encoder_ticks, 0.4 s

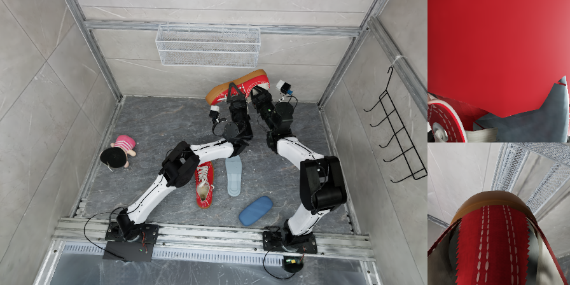R joints 14 96 59 50 -16 71, 486 -136 344, 84 50 22, 37 -23 -90, 17. L joints -51 147 118 77 -59 -63, 485 -65 325, 88 27 38, -44 17 88, 86. Camera -174 -27 938, 56 3 -83, 6 -100 0
2206,3145,2724,2616,1861,2857,17,1467,3717,3388,2925,1375,1332,86

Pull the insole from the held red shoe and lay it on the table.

2203,3150,2722,2606,1855,2858,9,1468,3712,3376,2920,1376,1324,45
